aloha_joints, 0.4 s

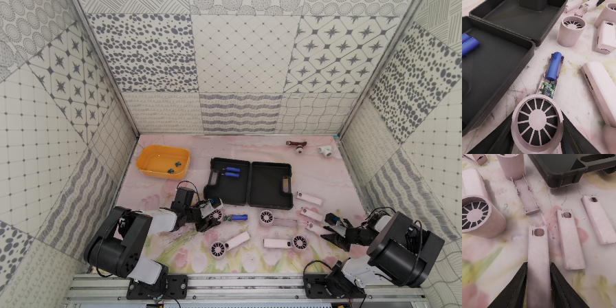R joints -45 84 29 -48 -42 -112, 180 -328 27, 36 58 -73, 87 -49 4, 32. L joints -19 86 25 6 36 40, 246 118 31, 25 -72 -65, -94 -34 2, 58. Camera -120 62 886, 64 -1 -77, -1 -100 1
[-0.326, 1.503, 0.439, 0.108, 0.629, 0.703, 0.64, -0.786, 1.459, 0.513, -0.831, -0.727, -1.951, 0.35]

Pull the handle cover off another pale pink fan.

[-0.326, 1.503, 0.439, 0.108, 0.630, 0.703, 0.44, -0.803, 1.508, 0.491, -0.803, -0.751, -1.933, 0.18]
